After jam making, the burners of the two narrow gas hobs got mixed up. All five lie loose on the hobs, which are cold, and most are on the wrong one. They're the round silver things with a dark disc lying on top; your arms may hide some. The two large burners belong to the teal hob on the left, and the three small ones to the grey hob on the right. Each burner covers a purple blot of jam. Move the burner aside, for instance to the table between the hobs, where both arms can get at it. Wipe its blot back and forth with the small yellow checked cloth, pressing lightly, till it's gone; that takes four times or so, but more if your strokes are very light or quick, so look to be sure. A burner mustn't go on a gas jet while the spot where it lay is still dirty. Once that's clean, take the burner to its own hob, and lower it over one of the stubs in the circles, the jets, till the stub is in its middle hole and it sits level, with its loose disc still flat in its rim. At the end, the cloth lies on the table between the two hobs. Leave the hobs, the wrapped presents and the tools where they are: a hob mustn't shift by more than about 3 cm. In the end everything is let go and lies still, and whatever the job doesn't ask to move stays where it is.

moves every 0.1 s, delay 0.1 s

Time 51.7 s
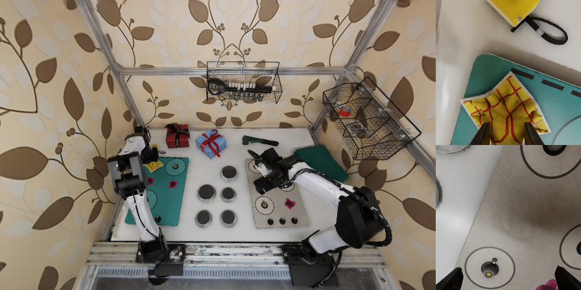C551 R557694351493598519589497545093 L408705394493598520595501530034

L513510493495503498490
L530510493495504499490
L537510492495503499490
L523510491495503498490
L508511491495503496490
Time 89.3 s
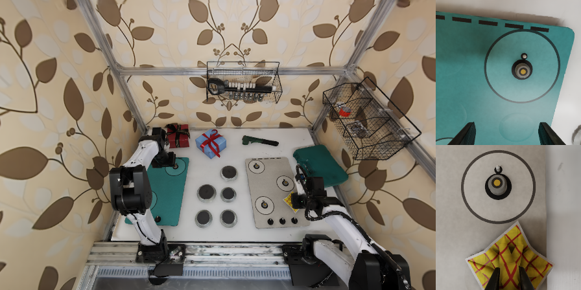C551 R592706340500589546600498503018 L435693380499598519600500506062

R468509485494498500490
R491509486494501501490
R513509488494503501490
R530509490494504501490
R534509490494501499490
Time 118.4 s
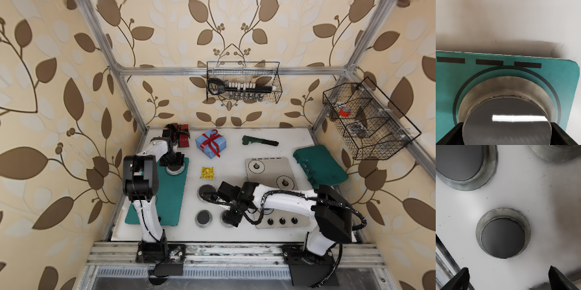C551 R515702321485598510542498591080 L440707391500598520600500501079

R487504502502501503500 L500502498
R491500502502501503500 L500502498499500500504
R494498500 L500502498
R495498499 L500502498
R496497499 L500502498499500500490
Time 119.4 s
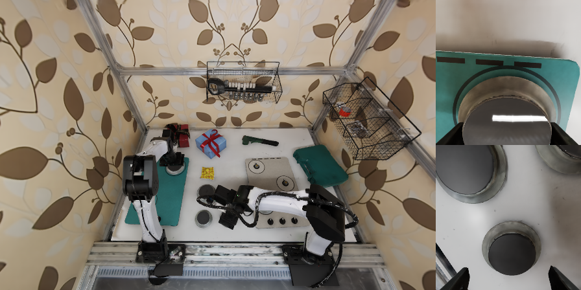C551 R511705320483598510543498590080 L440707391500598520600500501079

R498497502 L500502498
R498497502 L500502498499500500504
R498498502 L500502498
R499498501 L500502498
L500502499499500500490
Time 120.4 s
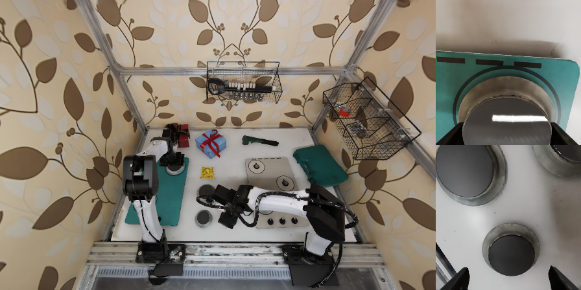C551 R511704320482598511543498590080 L440707391500598520600500501079

R503531502 L500502498
R506531501 L500502498499500500504
R505525501500500498500 L500502498
R502514501 L500502498
R502509501 L500502498499500500490
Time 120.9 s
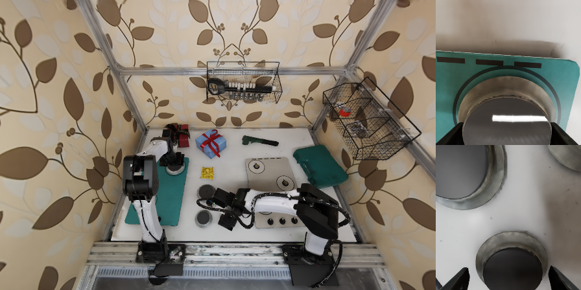C551 R511712321483598511543498590080 L440707391500598520600500501079

R504508501 L500502498
R505508500 L500502498499500500504
R506508500 L500502498
R506508499 L500502498
R506507499 L500502498499500500490
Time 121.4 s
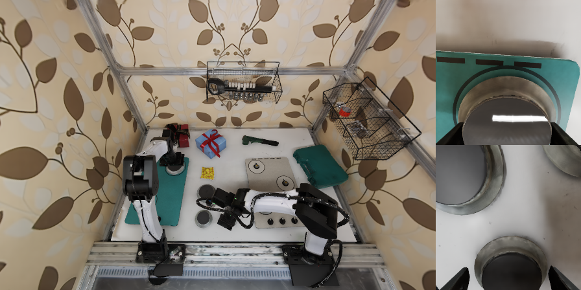C551 R510712321482598512543497590080 L440707391500598520600500501079

R504505499 L500502498
R502502500 L500502498499500500504
L500502498
L500502498
L500502498499500500490
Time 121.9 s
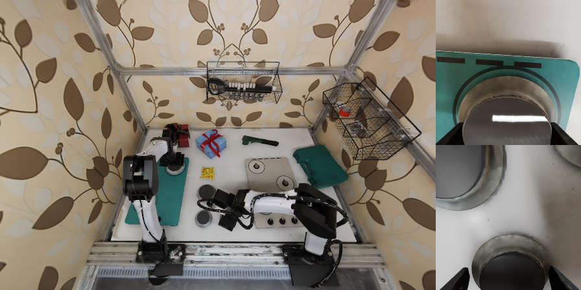C551 R511714321483598511542497591080 L440707391500598520600500501079

R501500500500500500474 L500502498499500500516
R501500500500500500474 L500502498499500500516
R501500500500501500486 L500501499499500500512
R500500500499501500493 L500497502
R500500500499500500492 L500497502
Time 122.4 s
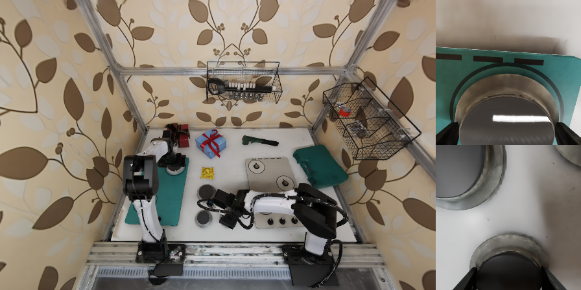C551 R511714321483598511542497591063 L440708390500598519600500501093

R500500500499500500492 L500497502
L500497502
L500498502
R500491500500503500490 L500489501500502500500
R500481500500505500490 L501481501500505500500
R502463502500510500490 L508472496501508500500
R501444506501514501490 L515465492502511500500
R504436519502516504490 L532466479503515500500
R511438530503516504490 L547465470505519500500
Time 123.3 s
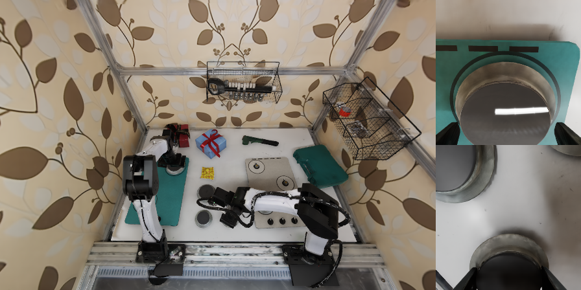C551 R513708321487599510549498587063 L441706387501599514600500495093

R527457546502518502490 L561471460506523499500
R537474555501519500490 L564480456505524499500
R542483563501520500490 L562486456505523499500
R540484566502519501490 L562487459505522499500
R535484569503518502490 L561487462506522498500
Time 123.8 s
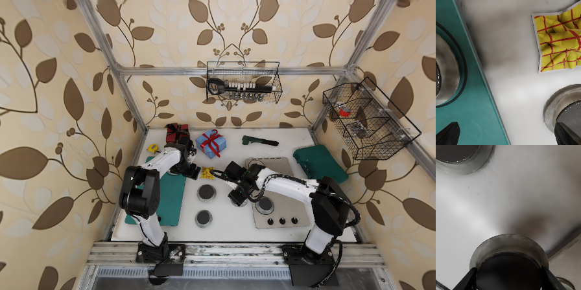C551 R526698342490599514572498569063 L464701368505599512594500465093

R533489569503517502490 L560487463507521497500
R534492568502516501490 L549494469507513497500
R535492568502516501490 L540500476506506497500
R534491566502516501490 L524505490506500497500
R532490564502516501490 L514507499507497497500
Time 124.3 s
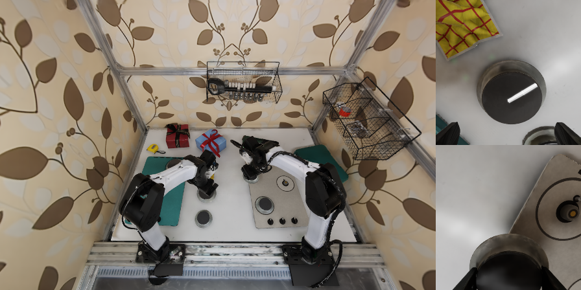C551 R542697368494598517588497548063 L484702353508599510582499442093

R525497551501510501490 L508503505507496497500
R518503539501505501490 L506498507507497497500
R508508519 L506494508506498497500
R500509509 L505494506505498498500
R494502505502498501490 L504494505505498499500
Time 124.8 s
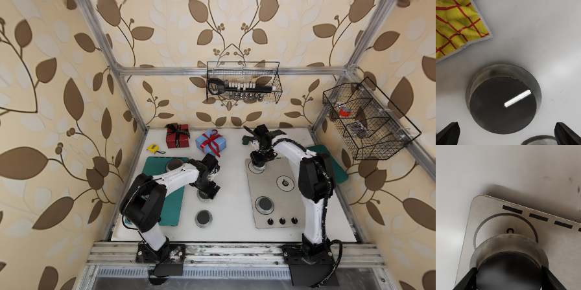C551 R556700389498598518595497531063 L486705351509599512582499443093

R493498505503498501490 L504494504504498499500
R494497503502498501490 L504494503504499499500
R494497503 L503494502503500499500
R494498502 L501495502
R494498502 L500495501
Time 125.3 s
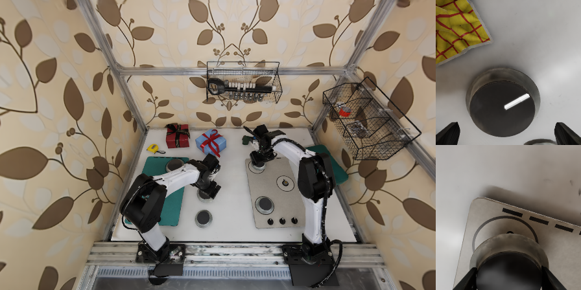C551 R556701389497598518595496532063 L487705352509599514583500444093

R494497502 L500497501
R495498502
R496498502
R497498502
R498498502
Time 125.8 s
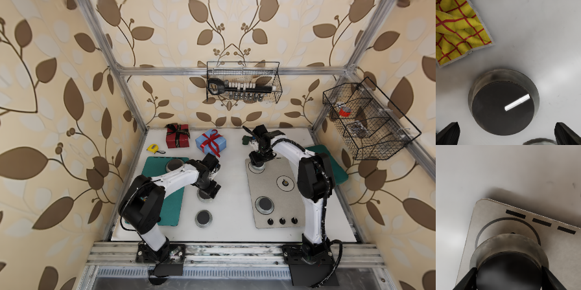C551 R555701389497598519594496533063 L487704353510598516583501444093

R498498502
R499498502
R499497502
R500497502
R500498501
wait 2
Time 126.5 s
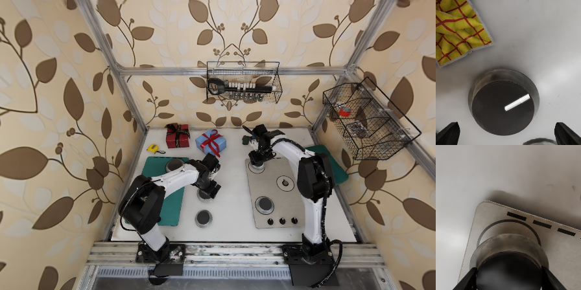C551 R554700390496598520594497533063 L487704353510598516583501444093

hold
R501501498 L498507501500499499500
R501502497 L497513502500498499500
R501503497 L497522502
R501505497 L497527503
R502508496 L498526504
R502512495 L499523503
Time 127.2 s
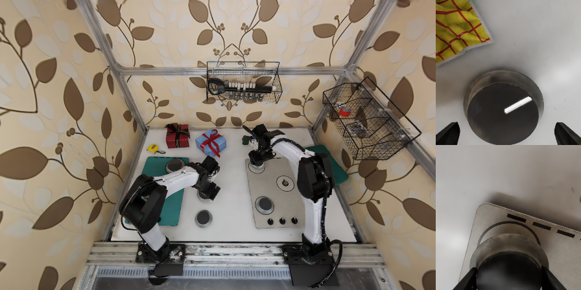C551 R554700391496598521594497533063 L487709352510598516583500445093

R502515494 L500514503
R502515495 L500509503
R502516496 L500507502
R502516496 L499508501
R502518496 L498508500
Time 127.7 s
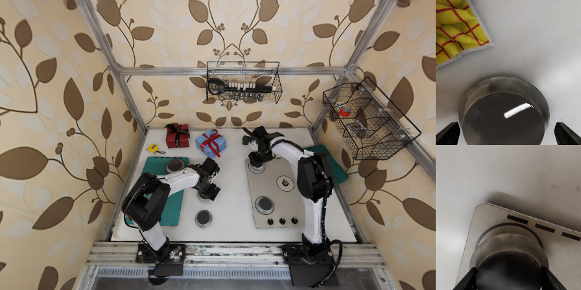C551 R554703390496598521594497533063 L487711353511598518584500445093

R502520496 L498508499
R502517496 L498507499
R502513495 L498504499
R502509495
R502508495
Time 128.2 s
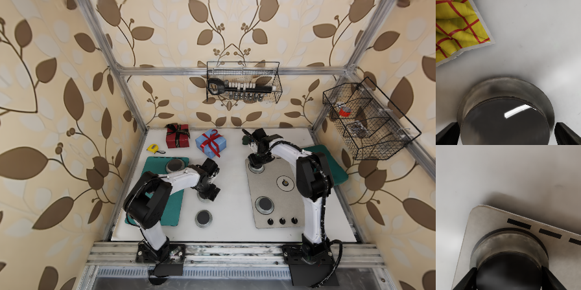C551 R554707390496598521594497533062 L486713353510598517584500446093

R502507495
R503508495
R502506495
R502504497
R502502497
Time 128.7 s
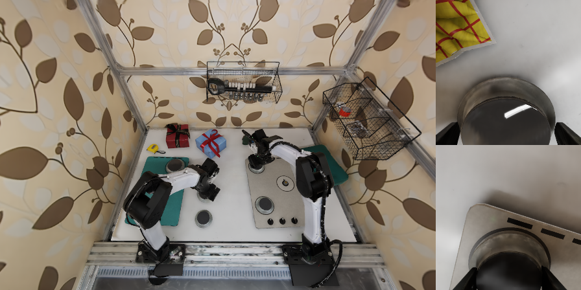C551 R554708390496598521594497533062 L486713353510598517584500446093

R502502497
R502502497
R502502497
R501502497
R501502497
R502502497
R501502497
R501502497499500500519 L500500500500499500478
R501502497499500500519 L500500500500499500478
R501501498499500500513 L500500500500499500488
L500500500500499500494
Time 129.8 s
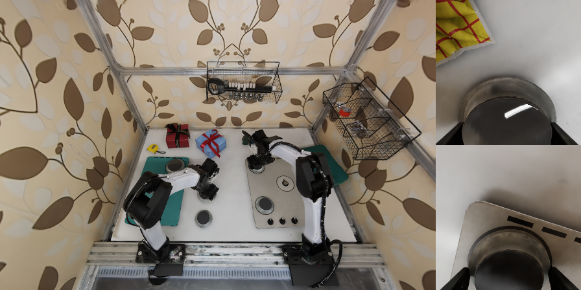C551 R554709389496598520594497533080 L486713353510598516584500445079

L500500500500499500494
L500500500500500500493
R500492499500498500500
R500483499500496500500
R493471494500492500500 L500491500500497500504
R487459490501489500500 L500483500500493500500
R471457480503486501500 L497465500500487500490
R456457472506483503500 L496447501501482500490
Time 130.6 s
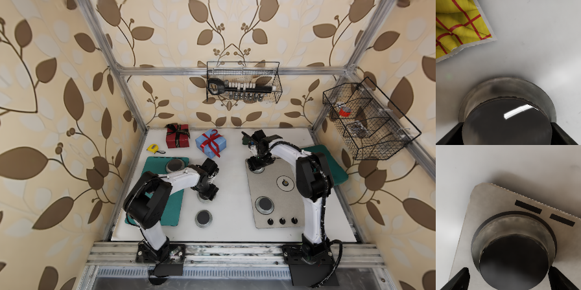C551 R554707385497599514592497539080 L486713352509599515586500448079

R444464461506480504500 L486439502504480499504
R442475453505479503500 L474440501505478499500
R442484451504479503500 L451459493503475500500
R443486451504480503500 L433475490501472501490
R441484454505480504500 L423486487501471502490
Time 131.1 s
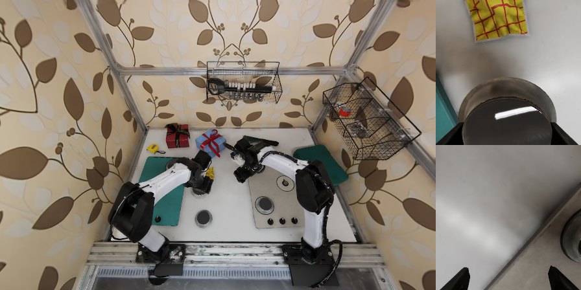C551 R532701365493599512577497564080 L477697352507598518596498472079

R439482456506481505500 L420491484500471502504
R438481456506481506500 L422491485501472502500
R439482456505482506500 L423491487503473501500
R437482457505483507500 L424492487503474501490
R435482458505483507500 L425492487502476501490
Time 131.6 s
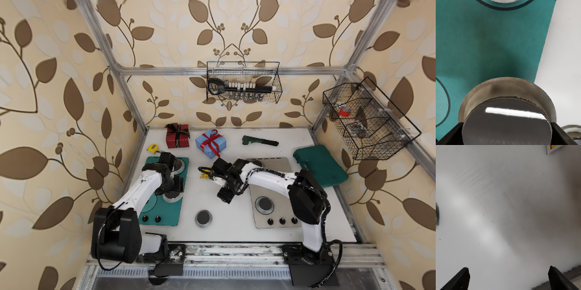C551 R510700342489599510554498584080 L443696346498598517599499517079

R436488457503483505500 L430492488502478501504
R439494456502483503500 L434493489502480501500
R450501463501489502500 L448498492503488501500
R459506471501495503500 L460504497503496501490
R474511485501500503500 L477507505504502502490
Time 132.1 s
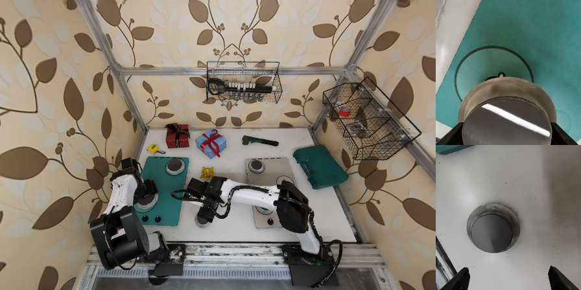C551 R488700323484598508532497595080 L415697339491599514586501550079

R482512496502503503500 L489509508504505502504
R485505503502503505500 L497505508503505502500
R487500504502503505500 L497500508504504502500
R489498503502502504500 L497496508504503502490
R489497503502501504500 L497496507503502502490
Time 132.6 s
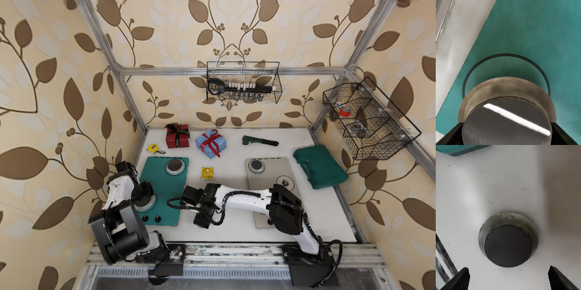C551 R485705320485599507532498595080 L411700339491599514587500549079

R490497503502501504500 L498495505503502501504
R490497502502501504500 L498495505503502501500
R491498502502501503500 L498496505502502501500
R494498501 L498496504502501501490
R496498501 L498496503
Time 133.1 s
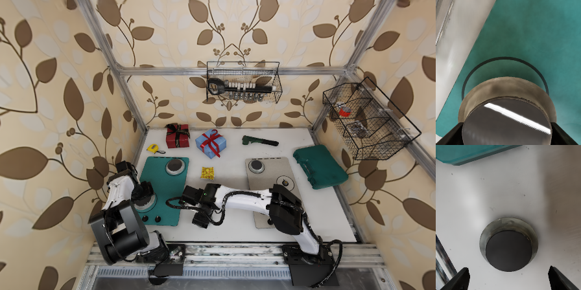C551 R483704320483598508533498594080 L411700340491598516588500548079

R497498502 L498496503502500501504
R498498502 L499496502
R498498502 L499496502
R498498501 L499497502501499501490
R498498501 L499497502
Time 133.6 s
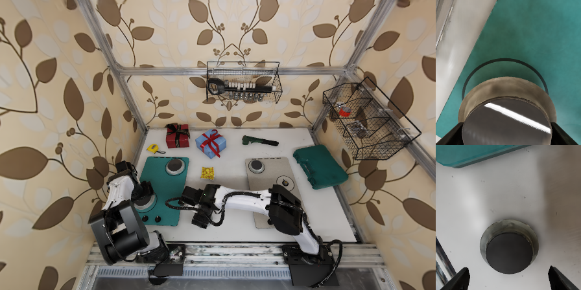C551 R483705320482598509533498594080 L411700340491598516588500547079

L499497501501499500504
L499497501
L499498501
L500499501500500500490
hold
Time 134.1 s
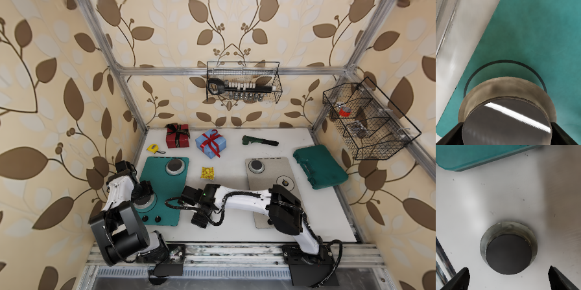C551 R482704321481598509533497594080 L410699341491598517588500547079

L500500500500500500504
hold
hold
R501506500 L500503498499500500490
R500513500 L499505498
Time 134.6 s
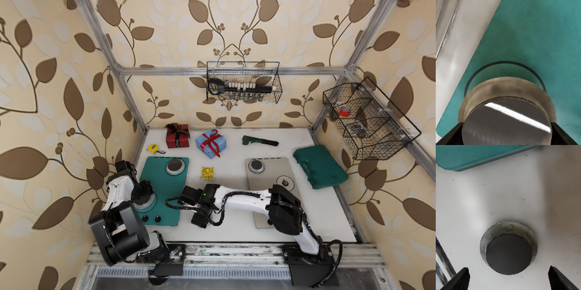C551 R482704321481598509533497594080 L410699341490598518588500547079

R500522499 L499506497499500500504
R502531499 L498508497
R504530498 L499508496
R503525499 L500508496499500499490
R501514500 L502509495
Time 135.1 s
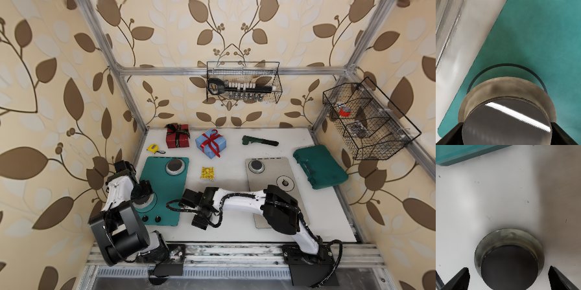C551 R482711321482598509533497594080 L409699341490598519588500548079

R501508500 L502509495498501499504
R502506499 L503509495
R504506499 L503508495
R505506498 L502507495498501499490
R506507498 L501505497
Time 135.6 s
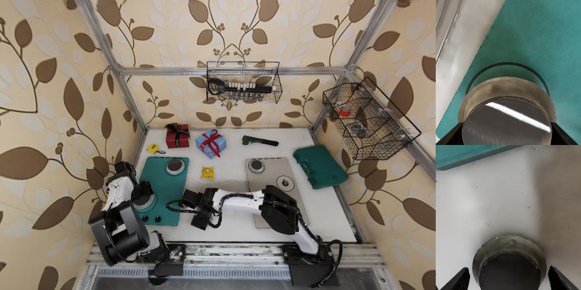C551 R481712321480598510533498594080 L410700341490598518588500548079

R505506498 L501503499499501500504
R503503499
hold
L500501500499500500490
hold
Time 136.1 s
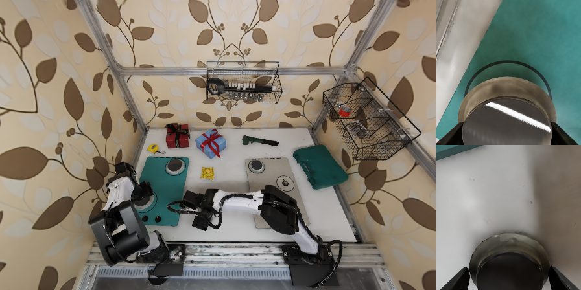C551 R482714321482598509533498594080 L410701340490598518588500548079

L500501500500500500504
L500500500
hold
R500499500500499499474 L500500500500500500490
R500499500500499499474 L500501500
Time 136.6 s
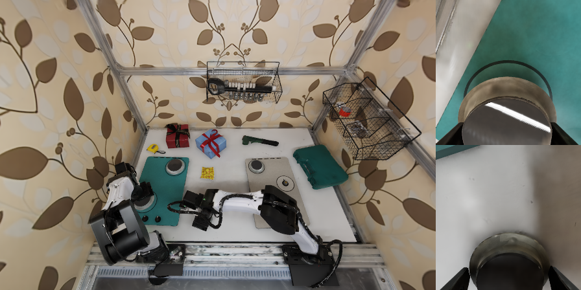C551 R482714320482598509533498594074 L410701340491598517588500548079

R500499500500499499487 L500503500500500500504
R500499500500500500493 L500504500
R500490500500502500493 L500506500
R500482500500505500493 L500508500500500500490
R502464501500509500490 L500510500
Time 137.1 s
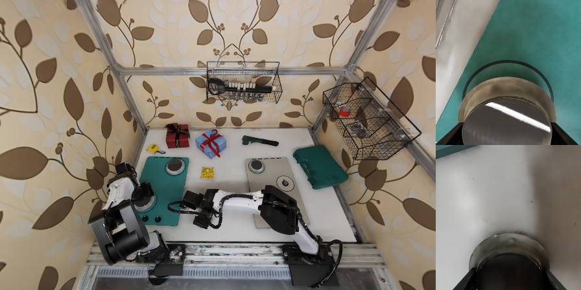C551 R483714320483598509534497594062 L410702340490598517588500548079

R501447504500513501490 L500511501500500500504
R512441509501516503490 L499511502
R524440513501518504490 L499512502
R546452521501521503490 L499512502500500500490
R562467527501523502490 L500512500
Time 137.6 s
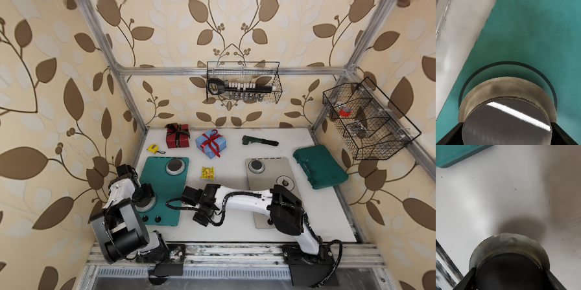C551 R486702321485598510546498589062 L410705340490598518588500548079

R574481534501525501490 L501510499499500499504
R575487535502526502490 L501504498
R569486535504525505490 L501502498
R565484535505525506490 L501501497499500499490
R563484536505524506490 L501501498
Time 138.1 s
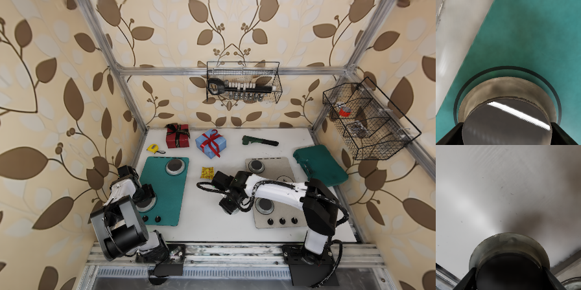C551 R518698332494599512571496570062 L410707341490598518588500548079

R564486536505524506490 L501501498499500499504
R567489535505523505490 L501501498
R568490534505523504490 L501501498
R568490533505522503490 L501501498499500500490
R567491533505520503490 L501501498
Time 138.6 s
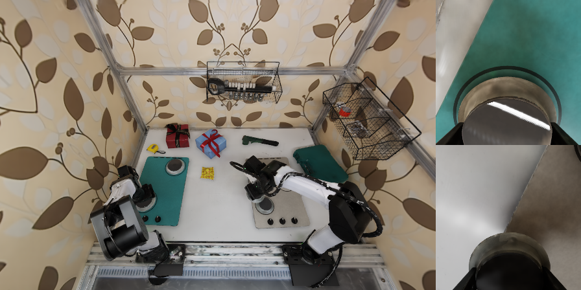C551 R547697345497599515591496541062 L410707341490598518588500547079

R568491532505519503490 L501501498499500500504
R568492531505519503490 L501501498
R564492529505517503490 L501501498
R560493528505516502490 L501501498499500500490
R545499523505509502490 L501501498
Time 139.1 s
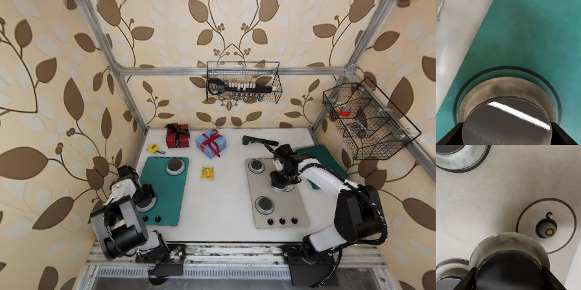C551 R575697356502599516599496513062 L410707341490598518588500547079

R532506522504503502490 L501501498499500500504
R515509518505499502490 L501501498
R504510514505497503490 L501501498
R499505510505497503490 L501501498499500499490
R498503507504498502490 L501501498
